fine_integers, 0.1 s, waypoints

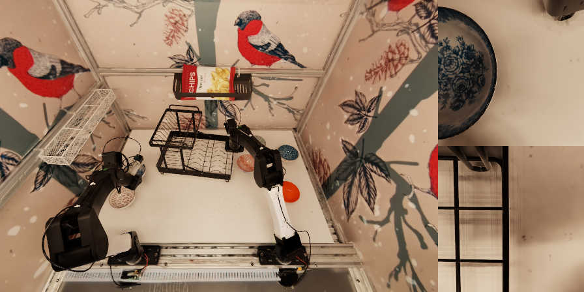R 523 -126 52, 34 -2 -94, -12 -99 -2, 3. L 296 359 101, 46 -2 -89, -34 -93 -16, 39. Camera -139 -32 861, 65 -1 -76, 0 -100 1
52329,-12570,5194,30863,-1858,5357,276,29621,35908,10141,-29273,5795,-7228,3899

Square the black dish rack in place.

52252,-12261,5689,30762,126,5647,0,31790,35850,9624,-28545,7561,-7958,3990
